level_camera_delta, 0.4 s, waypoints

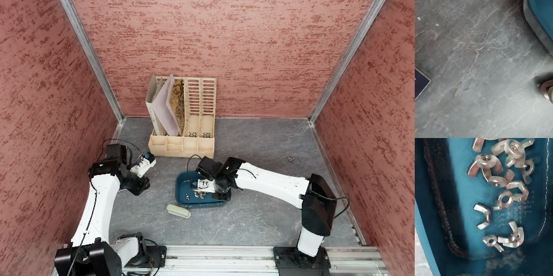R 50 777 352, -6 97 23, 4 -22 97, 32. L -245 737 363, 22 93 31, 83 -1 -56, 31. Camera 896, 0 78 63, 100 0 0

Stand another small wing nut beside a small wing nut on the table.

R493521508502504500501 L500500500500500500499
